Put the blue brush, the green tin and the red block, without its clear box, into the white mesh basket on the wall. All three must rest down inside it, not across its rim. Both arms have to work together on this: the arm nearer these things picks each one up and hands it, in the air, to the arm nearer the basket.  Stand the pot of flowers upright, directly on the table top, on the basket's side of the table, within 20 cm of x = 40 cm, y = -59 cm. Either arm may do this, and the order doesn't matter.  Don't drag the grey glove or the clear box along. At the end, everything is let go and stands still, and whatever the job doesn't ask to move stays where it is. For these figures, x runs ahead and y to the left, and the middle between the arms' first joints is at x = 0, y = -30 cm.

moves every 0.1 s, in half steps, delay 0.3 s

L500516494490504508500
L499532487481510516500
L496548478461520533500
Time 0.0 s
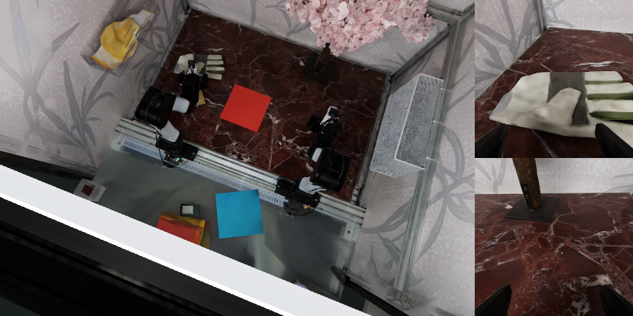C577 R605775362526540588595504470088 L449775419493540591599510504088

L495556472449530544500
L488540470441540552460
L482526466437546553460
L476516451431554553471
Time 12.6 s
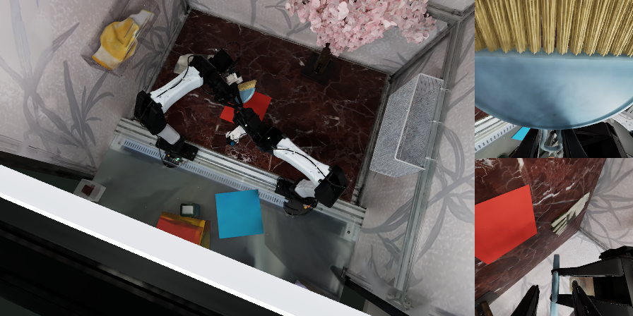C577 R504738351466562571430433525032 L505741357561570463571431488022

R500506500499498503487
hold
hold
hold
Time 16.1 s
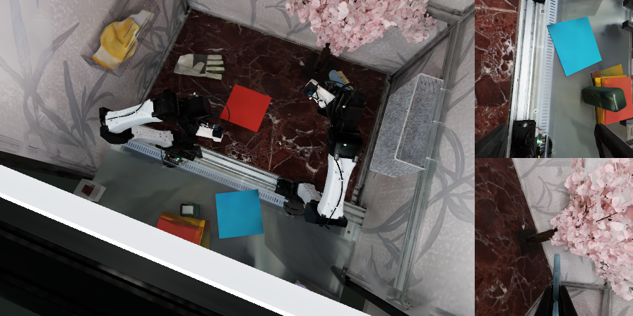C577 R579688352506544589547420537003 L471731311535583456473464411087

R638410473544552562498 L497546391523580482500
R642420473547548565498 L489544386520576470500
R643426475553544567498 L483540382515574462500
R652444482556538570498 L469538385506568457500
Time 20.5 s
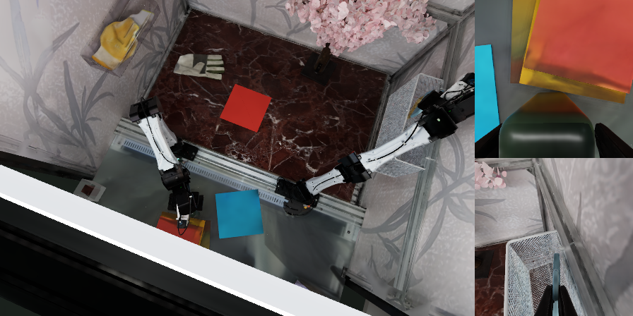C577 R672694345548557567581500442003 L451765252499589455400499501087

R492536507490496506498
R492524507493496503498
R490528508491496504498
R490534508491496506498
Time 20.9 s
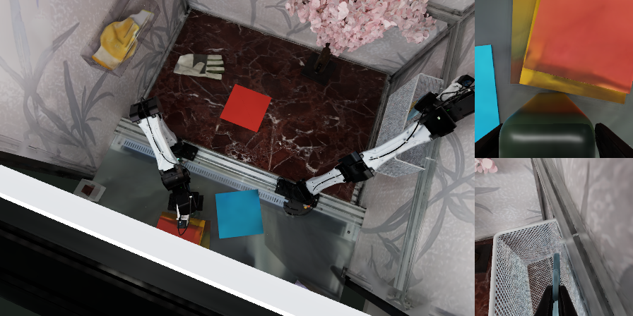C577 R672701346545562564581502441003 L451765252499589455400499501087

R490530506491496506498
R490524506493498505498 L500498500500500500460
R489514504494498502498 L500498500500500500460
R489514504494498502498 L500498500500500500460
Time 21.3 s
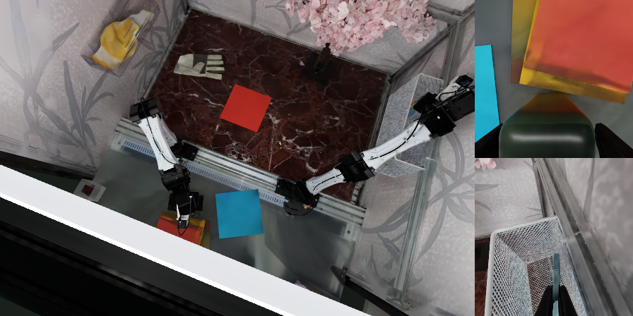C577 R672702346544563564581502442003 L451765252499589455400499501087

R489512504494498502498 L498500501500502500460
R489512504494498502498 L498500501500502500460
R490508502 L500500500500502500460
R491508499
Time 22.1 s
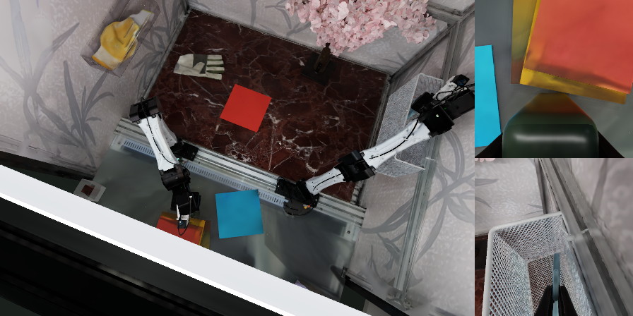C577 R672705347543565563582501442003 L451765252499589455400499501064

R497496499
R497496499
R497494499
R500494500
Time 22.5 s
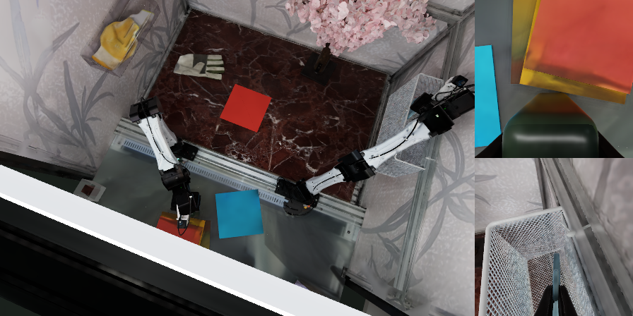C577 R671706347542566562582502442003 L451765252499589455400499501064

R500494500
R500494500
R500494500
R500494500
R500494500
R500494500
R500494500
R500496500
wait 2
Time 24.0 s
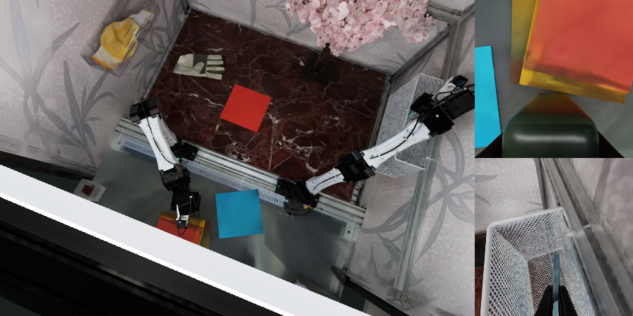C577 R671705347542566562582502442005 L451765252499589455400499502064

R493500499501498502500 L496424517508498503490
R490490497503498503500 L499398507
R487454494512498497500 L502382499494502500490
R484420491520498492500 L501380497487504501490
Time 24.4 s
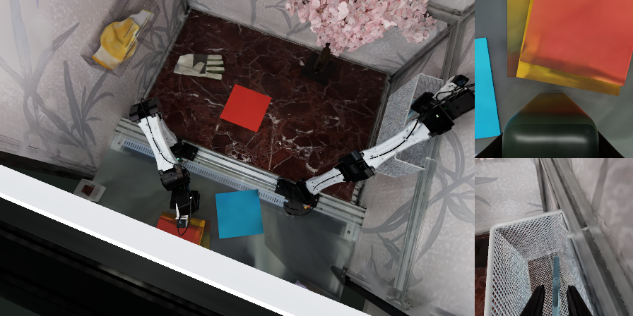C577 R671705347543565562582501442021 L450762254496592460400497502064

R468400491531500492500 L521380509475502503490
R453396491536500499500 L543380522464500506490
R416414501541498516500 L578374551449486501490
R392434520542494530500 L593360571434480492490
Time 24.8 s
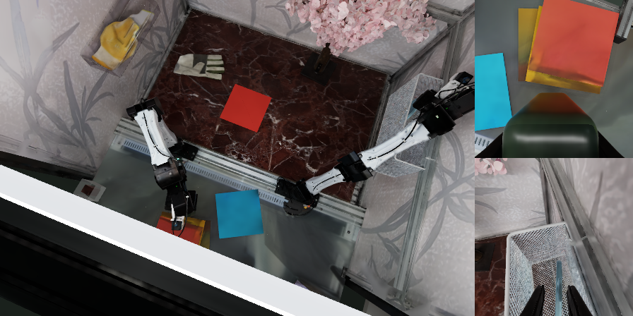C577 R669697347544560567583501444022 L450744252495590456400496503064

R358464539541488548500 L593348592423472479490
R335484557539480560500 L587342599421468469490
R324496561537476567540 L567346603423464458490
R324498555534476570540 L556354603427462452490
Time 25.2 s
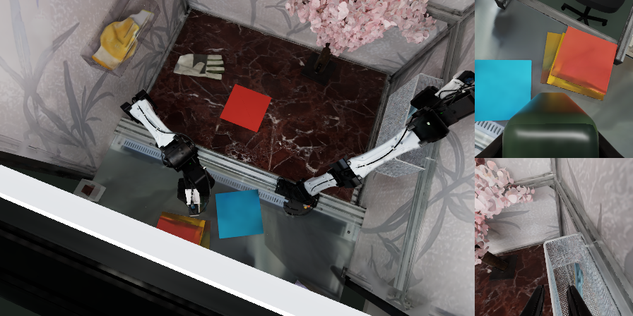C577 R655683346541549577583515446022 L466729262501578438401492488064

R324494549533474571540 L536362606435460446490
R325488546532472569527 L526360608442458441490
R324488540528468571517 L510364606454458439490
R323486536524464572500 L498370604464458441490
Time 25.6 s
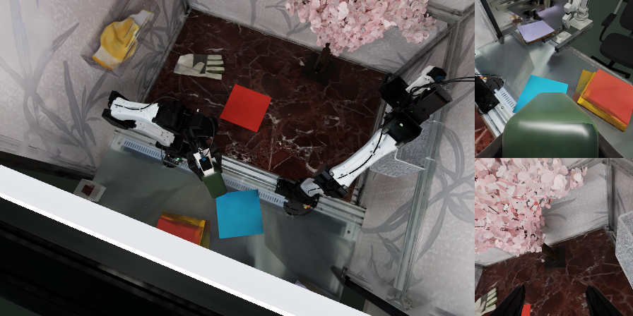C577 R625682354515544589579548463065 L481709284536550421409499458064

R322486530521460574500 L487380602476456445490
R322484524518456572500 L481388598484454450490
R322482513514454572500 L474398603494446457490
R320478507511450571500 L476406607500438463490
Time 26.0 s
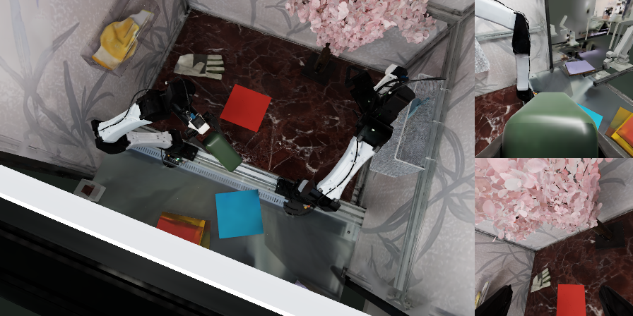C577 R593681358483533593563576484087 L486692306572519433431507428064

R322474496507446571500 L475416622502424462490
R323474489505444571500 L474424629503414458490
R327480476499444567500 L475444622496420448490
R330484467495442564500 L478454612493426438490
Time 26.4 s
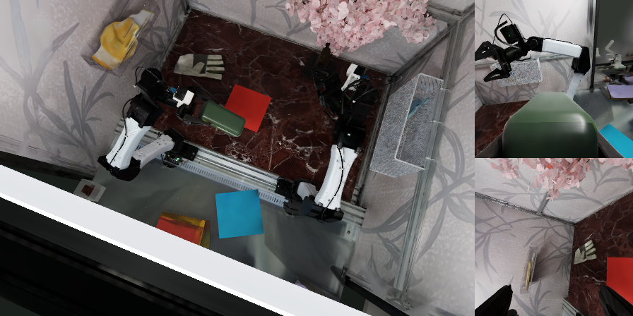C577 R565682359454520586539592500087 L484681325592501460461512409064

R351494462493448552500 L490478582488448442490
R376506463489456543500 L494488556488464449490
R422508477492472529500 L493482526494476459490
R453510491494484517500 L490474513500482468490
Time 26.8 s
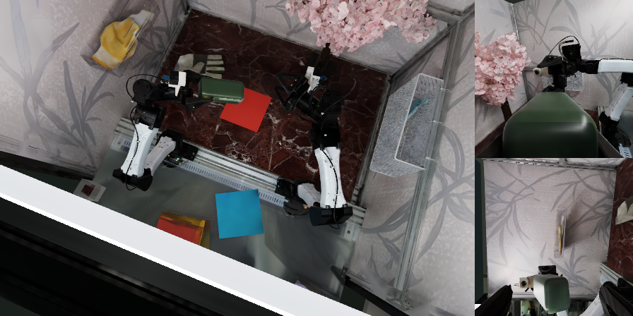C577 R530684353422500562503600503087 L482680347599484501503507400064

R481504506497494510500 L483460505507484474490
R492506512498500505500 L480456499510486477490
R494510513 L480460499512486480490
R495514515 L482464498510488481490
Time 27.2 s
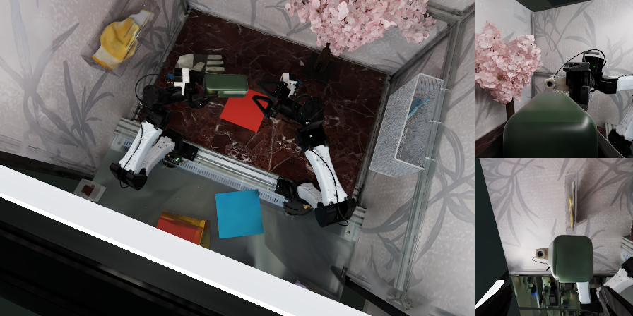C577 R517685347412491548489599498087 L485685352596475510509496400064

R498516516 L482466498510488483490
R498516516 L482466498509488484490
R498516516 L484470498509490486490
R500510511 L488476498506492489490
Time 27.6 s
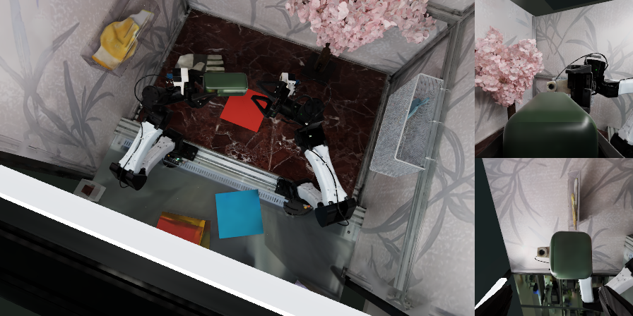C577 R516684347412490547488599498087 L484683352595472511511497401064

R500502506 L494486502503496492490
L499496503
hold
L501502502
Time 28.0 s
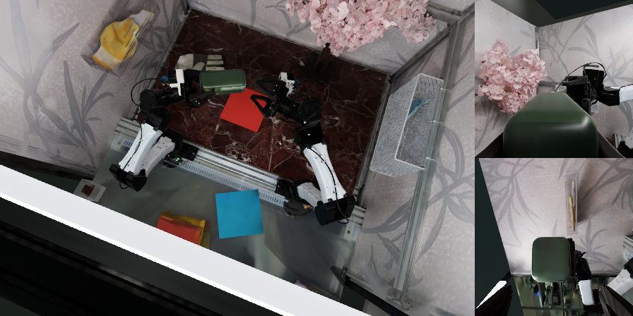C577 R516686348412491547487599496087 L482680352593467513514500401064

hold
hold
hold
hold
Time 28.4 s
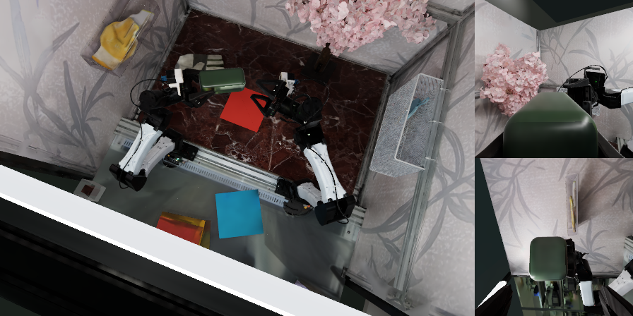C577 R516686349413490548487599497087 L482679352592464514515500401064

R496500506499502498500
R493500514497506499500
R475488519499506498500
R465476520502506499500
R464468517506504498500
R470474516506504498500
R476482516
R479488513
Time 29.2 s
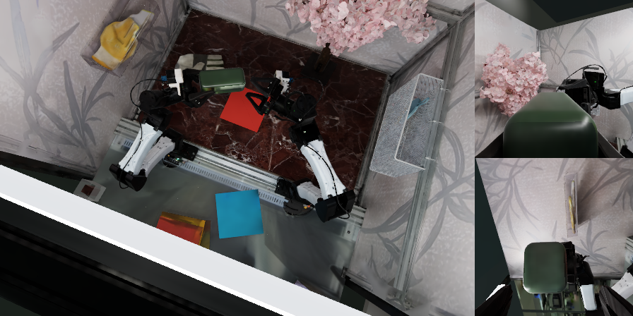C577 R512686351413491548487599495087 L482679352592464514515500401064

R483490511501502497500
R486488508
R488488507
R485488506504500499500
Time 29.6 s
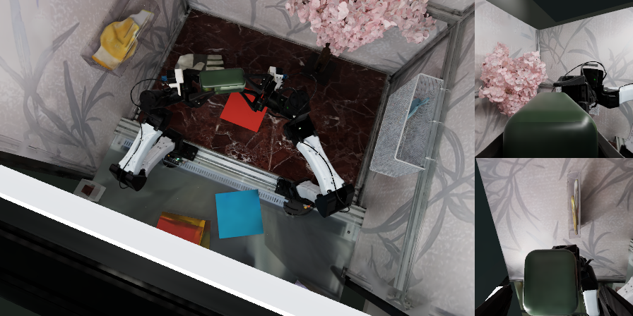C577 R506684353413491548487599496087 L482679352593465513514500401064

R485490506502498499500
R489490504
R494488502
R499484498
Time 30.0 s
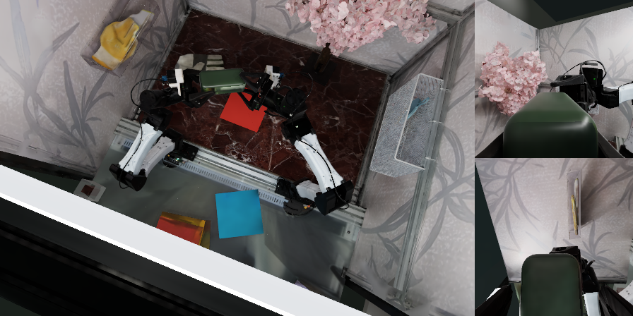C577 R503683354413491548487599496087 L482680352593465514514500401064

R501482497
R501482497
R502486499504500499460
R500494500504500499460
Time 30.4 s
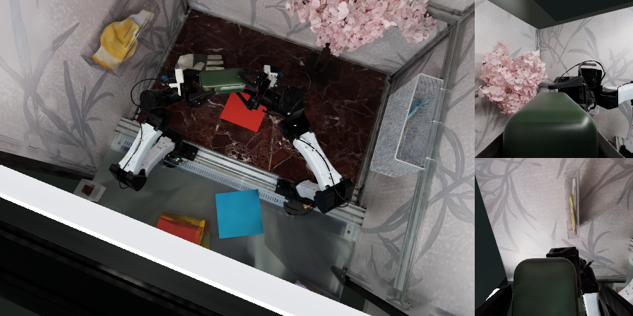C577 R502684354413492548488599495087 L482680352593465514514500401064

R500502500501500497460
R500502500501500497460
R500502500501500497460
R500502500499500498460
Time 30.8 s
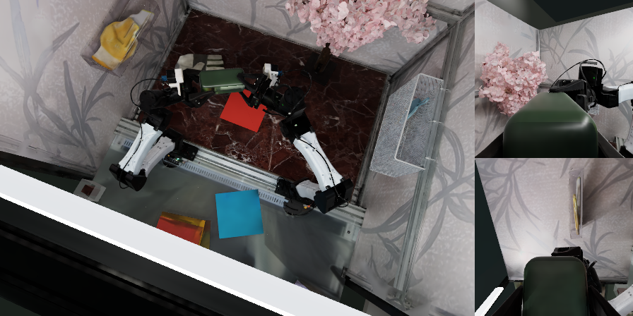C577 R502682354413490548487599497056 L482679352593465514514500401064

hold
hold
hold
hold
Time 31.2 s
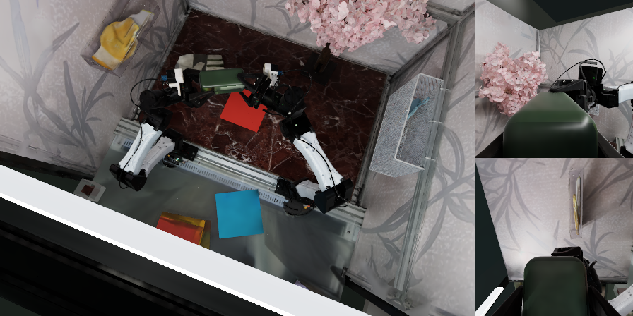C577 R502682354413491548488599497057 L482679352593465514514500401064

L502502499501500502522
L502502499501500502522
L500502500501500502520
R501488497 L501508504
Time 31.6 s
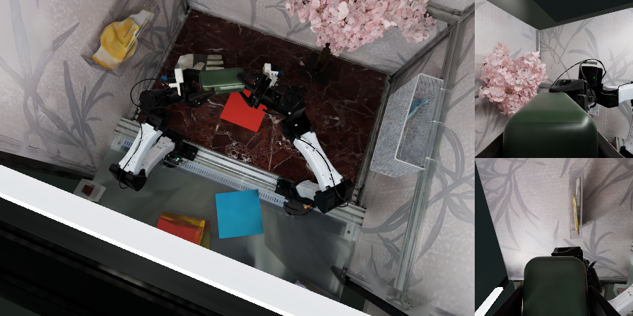C577 R502682354413491548488599497057 L482679352593465514514500401065

R502478495507500508490 L504512505
R502476495507500508490 L503510503
R502476495507500508490 L499506492498506501500
R503480497505500507490 L494502479497514499500
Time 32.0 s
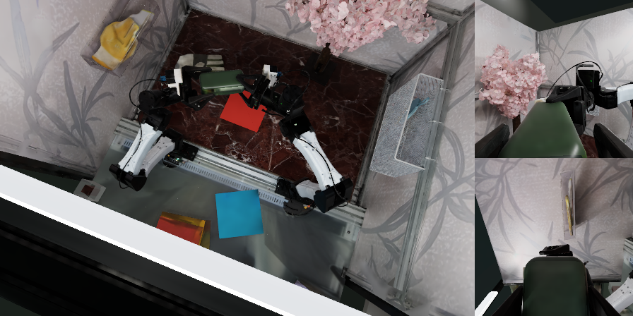C577 R502685355412496548492599494057 L482678351592464513515501401085

R505492496503500501490 L478502468499516498500
R506506498500500496490 L463502461503518497500
R529516502498506484490 L456510470501510497500
R550524502498512473490 L456516477499506498500
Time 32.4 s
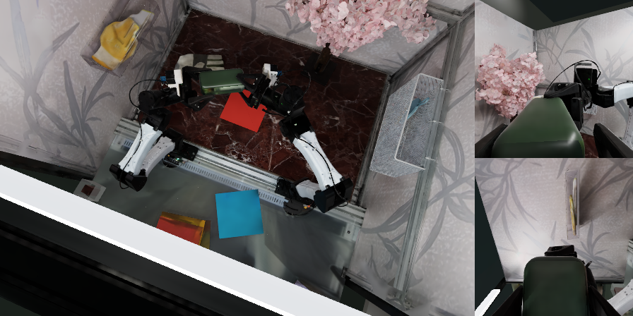C577 R502683355412493548489599496057 L482678350593464511512501401085

R592514500500522463490 L455506501491494493500
R625494495506528457490 L453492523481486486500
R647476485511532452490 L433460555471472471460
R651476474512534450490 L414438586462460459460
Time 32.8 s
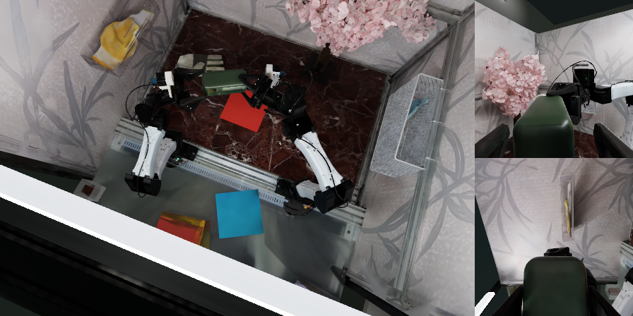C577 R504685355413497549494600495057 L475679350592463512514502401085

R646490466507534448490 L383414596461448445478
R643504464500534446490 L363394589465442434500
R640512463496536446490 L340394568470440426500
R641514459494538447490 L324404560471438421500
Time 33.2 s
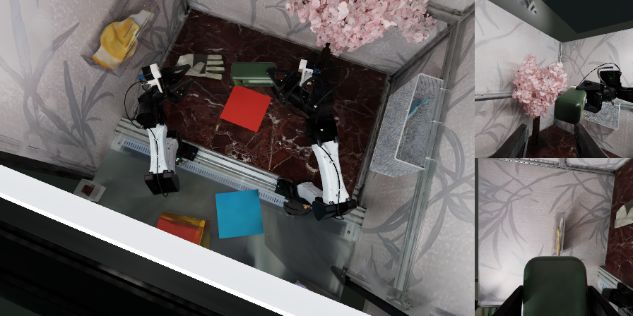C577 R530677356429508570515599504057 L463675361582456537535489407046

R640514451491538445490 L304428544471436412500
R638512447491540445490 L293444527474438407500
R637508445489542444490 L290474498481436404500
R634514448485540446490 L292494475489436403500
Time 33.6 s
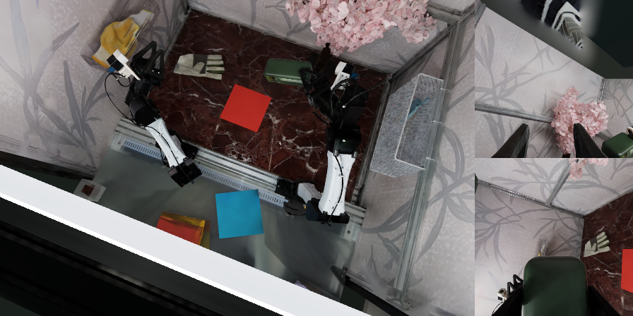C577 R552673354448517584537593503057 L444660370552444564559470425045

R637516450480540445490 L301526450497438402500
R637518450479540446490 L312548429503438404500
R633514445477538447490 L334572407509438408500
R632510441475536448490 L355588394515440412500
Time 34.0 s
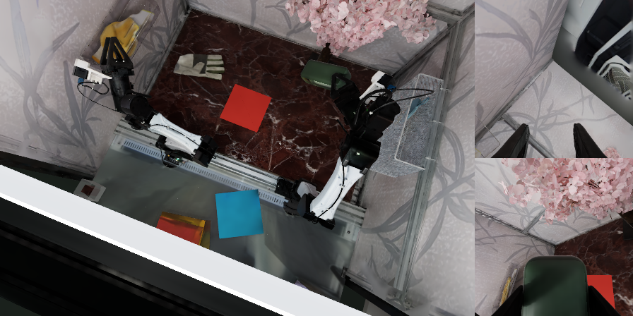C577 R577668346480524595560579493057 L413652371498441581566438457045

R630504437472534446490 L376608384521442416500
R629502435472532446490 L387624379524444419500
R626504433468528448490 L398644373529446417500
R626504428465526449490 L404658368536448417500
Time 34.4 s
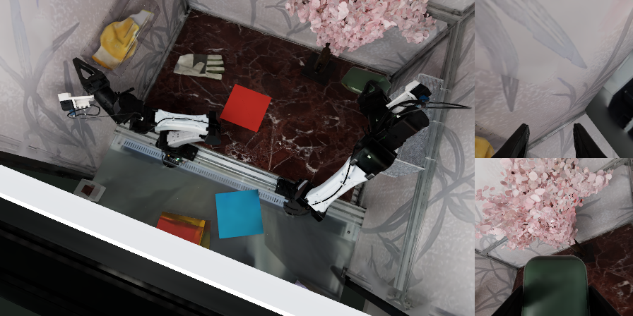C577 R605664337518530594576556467057 L382663356439456566542411480045

R624506427463524455490 L419666362539448414500
R622512428462522459490 L426670357542446412500
R605522434465518471490 L438672357545446409500
R590526440470514480490 L454660363545448407500
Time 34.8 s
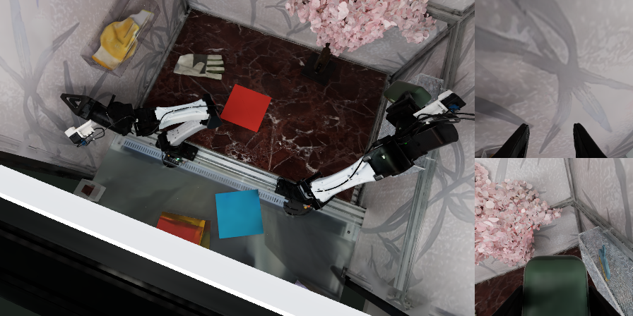C577 R625660326543531585580531448057 L369678338412476541517404479045

R557524460479508491490 L473642373540450406500
R533522476486504497490 L486632383538454405500
R510516492492498501490 L495628395537460403500
R500514496495496504490 L504626402536462402500
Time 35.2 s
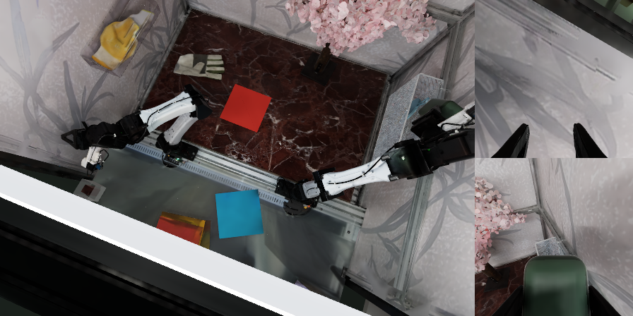C577 R646660314563532571574505433057 L356706312403521510477414454045

R500514496495498504490 L512618411534466402500
R499516498496498506490 L518606420531468404500
R500520500497496508490 L520602427528470403500
R500520500497498510490 L525602434526470403500
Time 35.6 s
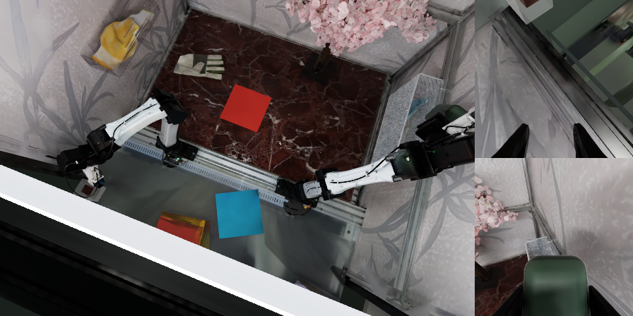C577 R649660312565532569573500432057 L350722296420559501455440434045

R500518500497498510490 L518600441521470412500
R499514503499498507490 L507596448515472419500
R496508501 L488596464508476439500
R496502501 L470598480505482453500
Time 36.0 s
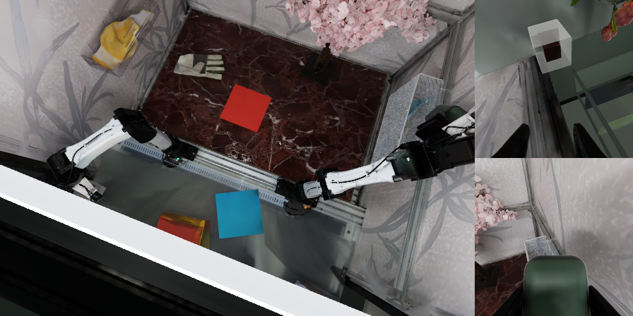C577 R649661312565533569573500432057 L345738279457590503445476420045

L481592507506488465500
L487580516505492474500
L503556518503494481500
L510544515504494483500
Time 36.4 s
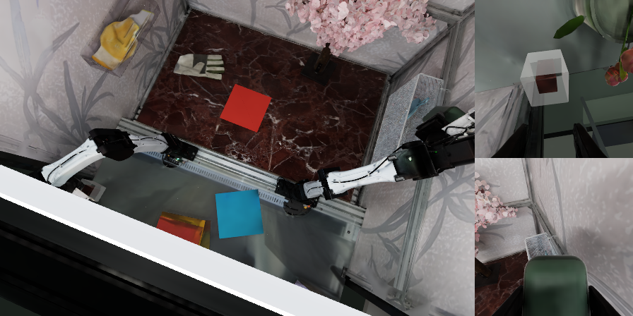C577 R649662312563535569573501432057 L339751272480598504447493415045

L515536511503494486500
L516530507504494488500
L516528509504494488500
L516522507504496488500
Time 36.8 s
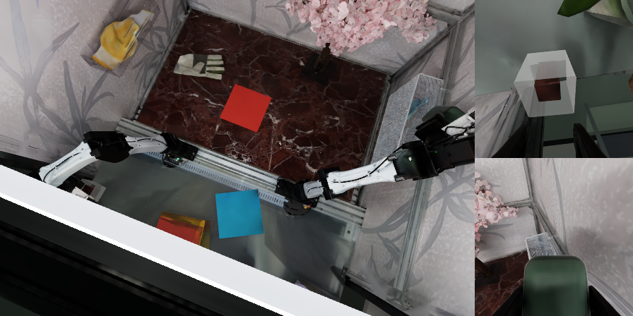C577 R649663312563536569574501432057 L336759274486599505448497415045

L516522509504496488500
L516522509504496488500
L516520509504496488500
L512516508504498490500
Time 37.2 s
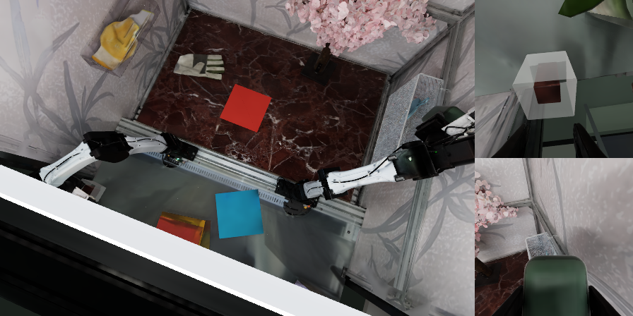C577 R649663312563536569574501432057 L336760273487599505448497415045

L509510507503498492500
L508504503
L505498502
hold
